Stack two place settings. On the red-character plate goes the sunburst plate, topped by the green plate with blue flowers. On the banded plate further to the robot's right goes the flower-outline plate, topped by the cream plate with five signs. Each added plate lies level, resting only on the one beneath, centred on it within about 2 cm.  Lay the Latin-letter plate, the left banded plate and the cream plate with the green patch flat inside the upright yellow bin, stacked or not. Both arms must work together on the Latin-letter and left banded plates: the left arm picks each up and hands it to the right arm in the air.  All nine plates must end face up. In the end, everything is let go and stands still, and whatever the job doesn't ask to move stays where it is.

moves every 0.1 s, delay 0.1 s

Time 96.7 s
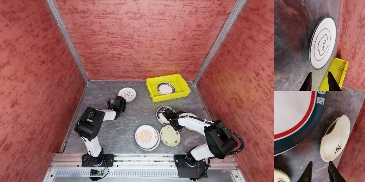C551 R591711339560576527570435529026 L473708392510556582509417555028

L500503498
L500503498
L500502498
hold
hold
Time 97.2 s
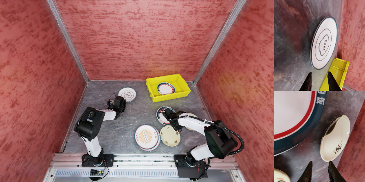C551 R591711339560576527570435529026 L473709392510557582509418556028

hold
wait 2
R505510507502499501500 L502506507502500499500
R510519515503498501500 L502512514504501498500
R514525510501498500500 L501520516503501499500
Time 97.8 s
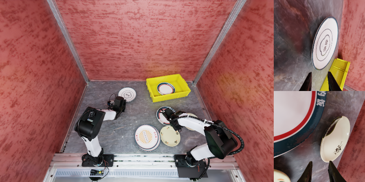C551 R591712341559576528570435528026 L473711392510557581509418557028

R516527502498499499500 L499520515503500499500
R510517499 L501506511504501499500
R505509498499500499500 L503496508505501499500
R502504498 L503493506504501499500
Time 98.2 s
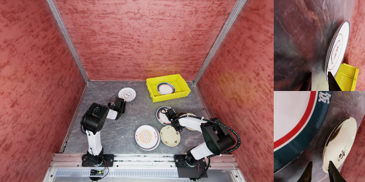C551 R596718342559576527570435529026 L471719394508559580509419559028

R503504497 L503494505503501500500
R502503497 L503494505503501500500
R502503497 L503494505503502500500
R502503497 L503495504503502499500
R502502497 L503495504503502500500
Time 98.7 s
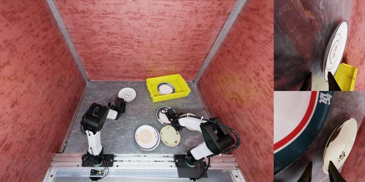C551 R596718342559576527570435530026 L472719394508558581509419558028

R506504500500499500500 L503499508502501500500
R509505504 L504503511500501500500
R512505506 L504504514
R511503508 L503503514
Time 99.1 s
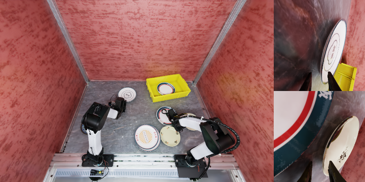C551 R598720342560576527570435529026 L473718397509557582509418556028

R510503506 L501503513500500500500
R509503504499499500500 L501504511
R505503501499499500490 L500506505499500500489
R502502499498500500490 L500505500499500500489
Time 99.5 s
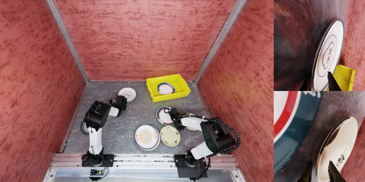C551 R601720344560575527570434529024 L473718402509556583509417555026

R500502499499499500477 L499505498499501500476
R500502500499499500482 L499503498499501500482
R501494498500499497494 L499502497498500501495
R501489495499500495494 L498499496
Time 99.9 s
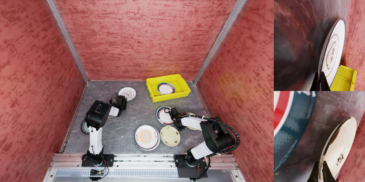C551 R602720344562574527568432528006 L473719402509556582509417556005

R500486494498500496495 L498493495497500501500
R499485494 L498487494496500501496
R499475497499499498495 L499471493495501501496
R498464501501498498495 L499456493495501501496
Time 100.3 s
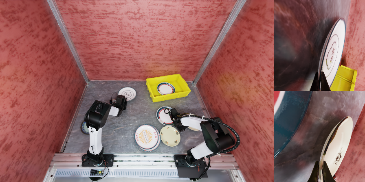C551 R603718342565572524565431530005 L473719402509558581510419557005

R493461510502497499495 L504445495497502500496
R491464515501496500495 L508436500501503499496
R490469516499495500495 L511434502503505499496
R492478510499495499495 L509450500503504499496
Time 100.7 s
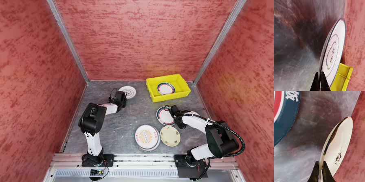C551 R601710345564572526565431530005 L474707401509563577512422562005

R491480514499494500495 L515453497503507499496
R489480519498493501495 L521453494503509499496
R486477527499493502495 L528445493504512498496
R488480525500494502495 L527443496506511497496
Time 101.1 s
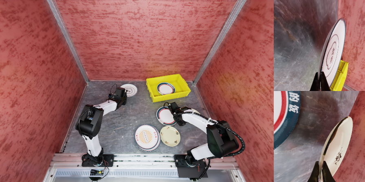C551 R599705349563573528564432534005 L476700400513565575516424563005

R488481525499493501495 L533447494507513496496
R488479526498492501495 L538455491507515497496
R487477528498492501495 L541463489506517497496
R486473532499491501495 L545466486505519497496
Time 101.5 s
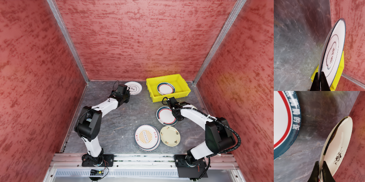C551 R595700356559574531563433539005 L486691399522563574522423559005

R487472532498491501495 L547467485506520497496
R489476527498492501495 L541469487506517497496
R490475528498492501495 L543473484505518497496
R490474528498491500495 L544475482504519497496
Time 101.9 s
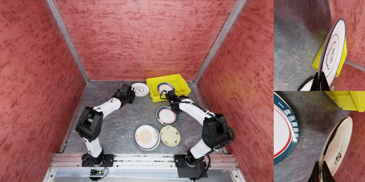C551 R590694366556575535561434544005 L498689394535563569532423555005

R490475526499492500495 L539477484504518497496
R490473528499491500495 L542479481503519497496
R490472528499490501495 L543482478503520497496
R491474527499491501495 L539485480502518497496
